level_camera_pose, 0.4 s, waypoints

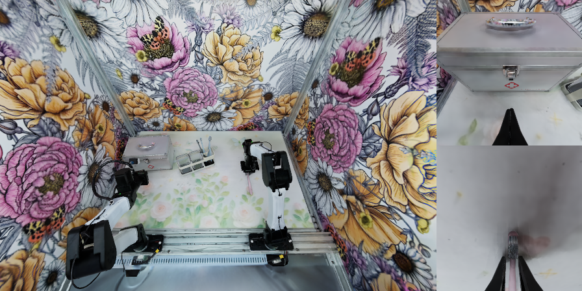R 188 889 528, 0 100 -5, 100 0 4, 18. L -411 779 472, -6 50 86, 100 0 7, 0. Camera 902, 0 76 65, 100 0 0
R547722382500600495600500504018 L397695368494550586600500507000

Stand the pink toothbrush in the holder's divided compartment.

R547722381500600494600500504018 L398695367494551586600500507000
